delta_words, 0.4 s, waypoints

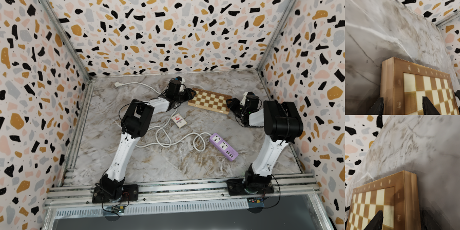R 321 848 625, -26 52 82, 66 71 -24, 50. L 99 842 694, 69 47 55, 66 -71 -22, 47. Camera 879, -2 84 54, 100 2 0

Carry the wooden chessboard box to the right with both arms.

R left 1 down 1 near 1 tipaway 0 close 1 L left 2 down 8 near 2 ccw 1 close 1
